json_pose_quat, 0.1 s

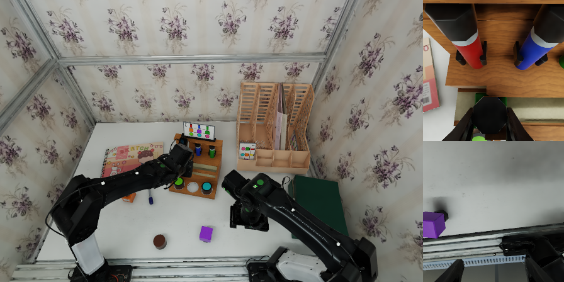R 119 -193 148, -2 0 -100, -12 -99 0, 65. L 393 31 112, 68 -14 -72, -21 -98 -1, 34. Camera -127 -76 873, 65 -1 -76, -2 -100 0
{"right": {"position": [0.119, -0.193, 0.148], "rotation": [0.002, 0.998, -0.059, -0.009], "gripper": 0.065}, "left": {"position": [0.393, 0.031, 0.112], "rotation": [0.036, 0.921, -0.098, 0.376], "gripper": 0.034}}

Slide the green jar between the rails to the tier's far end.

{"right": {"gripper": 0.066}, "left": {"position": [0.390, 0.019, 0.112], "rotation": [0.043, 0.921, -0.100, 0.373], "gripper": 0.000}}
